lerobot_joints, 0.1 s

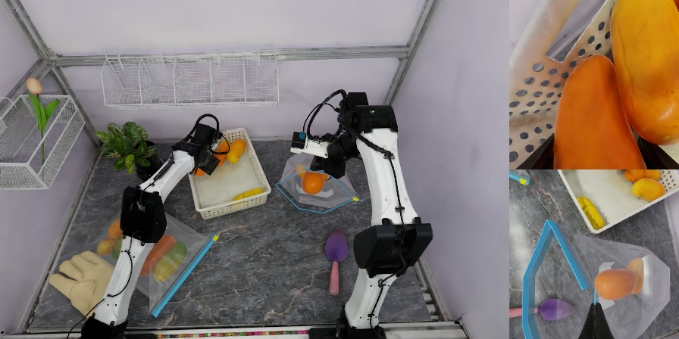R joints 1 107 124 -92 -24 -75, 372 -232 275, 25 41 -88, 96 -24 15, 1. L joints -22 153 142 -45 -19 19, 612 122 46, 60 10 -79, -42 -80 -42, 72. Camera -121 -60 875, 63 -1 -77, -3 -100 -1
{"right_j1.pos": 0.9, "right_j2.pos": 107.0, "right_j3.pos": 124.5, "right_j4.pos": -92.5, "right_j5.pos": -23.5, "right_j6.pos": -74.6, "right_grip.pos": 1, "left_j1.pos": -22.1, "left_j2.pos": 153.2, "left_j3.pos": 142.1, "left_j4.pos": -44.6, "left_j5.pos": -18.9, "left_j6.pos": 18.9, "left_grip.pos": 80}

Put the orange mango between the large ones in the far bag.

{"right_j1.pos": 0.9, "right_j2.pos": 107.0, "right_j3.pos": 124.5, "right_j4.pos": -92.5, "right_j5.pos": -23.5, "right_j6.pos": -74.6, "right_grip.pos": 0, "left_j1.pos": -21.9, "left_j2.pos": 153.5, "left_j3.pos": 141.5, "left_j4.pos": -43.7, "left_j5.pos": -18.8, "left_j6.pos": 19.1, "left_grip.pos": 75}
